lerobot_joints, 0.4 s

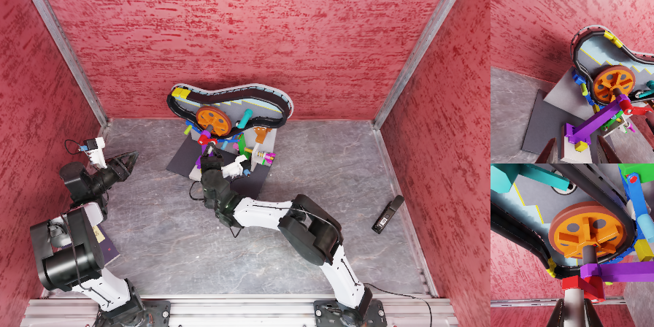R joints 55 127 84 44 49 93, 436 101 222, 99 11 2, 2 5 -100, 16. L joints 26 94 41 44 56 -33, 419 346 202, 84 -54 -9, -36 -67 65, 35. Camera -132 21 962, 57 -3 -82, -1 -100 3
{"right_j1.pos": 55.4, "right_j2.pos": 126.6, "right_j3.pos": 83.7, "right_j4.pos": 43.8, "right_j5.pos": 49.0, "right_j6.pos": 92.5, "right_grip.pos": 17, "left_j1.pos": 25.7, "left_j2.pos": 93.8, "left_j3.pos": 40.6, "left_j4.pos": 44.2, "left_j5.pos": 56.5, "left_j6.pos": -33.5, "left_grip.pos": 38}

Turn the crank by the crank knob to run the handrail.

{"right_j1.pos": 55.5, "right_j2.pos": 129.1, "right_j3.pos": 81.7, "right_j4.pos": 46.1, "right_j5.pos": 49.2, "right_j6.pos": 92.8, "right_grip.pos": 13, "left_j1.pos": 25.7, "left_j2.pos": 93.8, "left_j3.pos": 40.6, "left_j4.pos": 44.2, "left_j5.pos": 56.5, "left_j6.pos": -33.5, "left_grip.pos": 38}
